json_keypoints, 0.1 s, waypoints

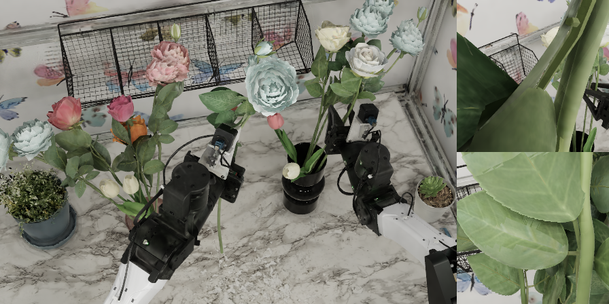R 469 -253 324, 100 -1 9, 0 -98 -19, 42. L 296 25 512, 81 -58 -13, -59 -79 -16, 5. Camera -377 176 1460, 57 -12 -81, -21 -98 0
{"right": {"points": [349.3, -251.3, 313.3, 468.7, -222.7, 330.2, 468.8, -283.4, 318.7]}, "left": {"points": [199.1, 94.7, 527.3, 288.5, 15.4, 510.3, 303.0, 34.8, 514.2]}}

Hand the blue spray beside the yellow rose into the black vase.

{"right": {"points": [349.3, -254.4, 317.5, 467.8, -216.7, 339.4, 469.1, -293.5, 324.4]}, "left": {"points": [199.3, 94.9, 526.8, 289.2, 16.3, 510.3, 302.4, 33.9, 514.0]}}
